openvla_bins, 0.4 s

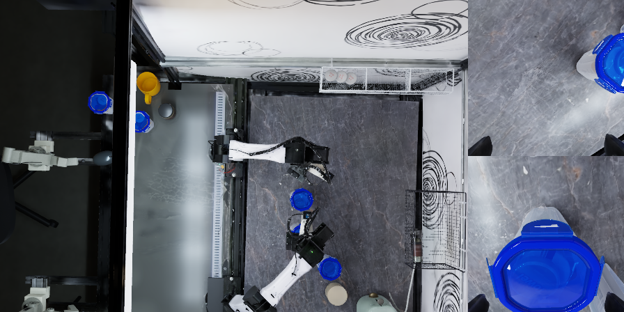R 264 319 1843, 3 0 100, 100 6 -3, 94. L 275 34 1777, 30 23 92, -59 81 -1, 94. Camera 2016, -1 -2 -100

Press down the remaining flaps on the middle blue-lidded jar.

129 127 133 127 126 128 255 128 128 128 128 128 128 254
